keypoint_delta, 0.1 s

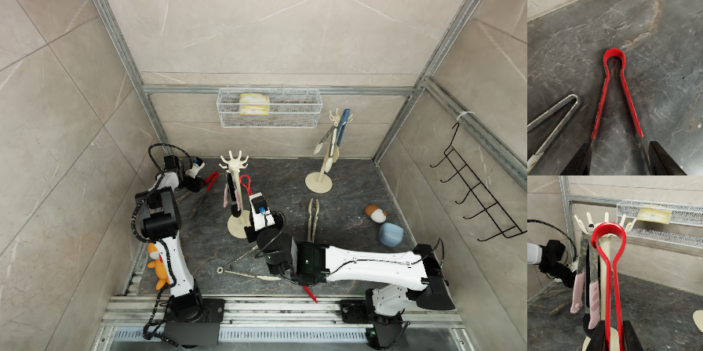R -22 529 328, -34 11 93, 93 -7 35, 15. L -303 818 638, 33 78 54, 86 -2 -50, 49. Camera 885, 1 77 64, 100 -1 0

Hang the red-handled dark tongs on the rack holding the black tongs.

R496481507504488502475493493 L500500500504500498496500502
